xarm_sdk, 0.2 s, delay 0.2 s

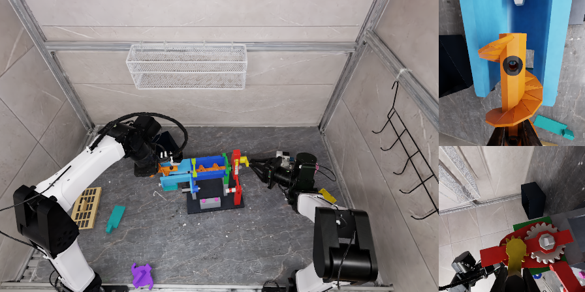R 384 -192 188, 58 80 -17, -25 -2 -97, 16. L 357 154 190, 24 -5 -97, -96 -13 -24, 17. Camera -115 -77 873, 65 1 -76, 1 -100 0
right.set_servo_cartesian([383.6, -192.1, 188.0, -100.0, 10.8, -37.7])
right.set_gripper_position(142)
left.set_servo_cartesian([357.0, 153.8, 189.8, -166.3, -4.8, -83.4])
left.set_gripper_position(157)

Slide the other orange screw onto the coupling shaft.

right.set_servo_cartesian([383.8, -192.2, 188.1, -100.0, 10.8, -37.6])
right.set_gripper_position(117)
left.set_servo_cartesian([362.1, 146.3, 197.9, -165.4, -7.6, -84.7])
left.set_gripper_position(0)
